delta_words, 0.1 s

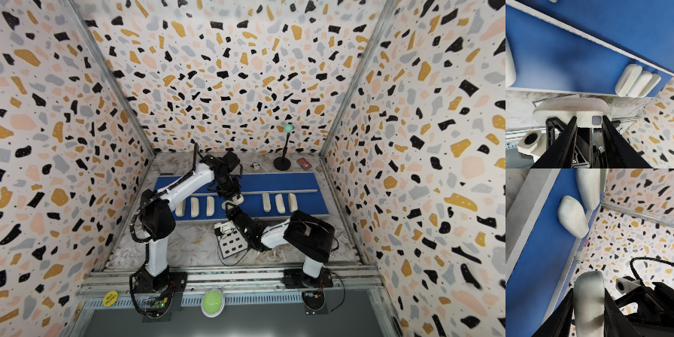R -87 755 416, -53 24 81, -35 -94 4, 35. L -60 711 444, 33 95 -1, 88 -30 37, 33. Camera 873, 2 75 66, 100 -3 0

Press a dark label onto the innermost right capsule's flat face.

R left 2 up 1 near 1 ccw 1 close 16 L left 8 up 32 tipright 1 open 1
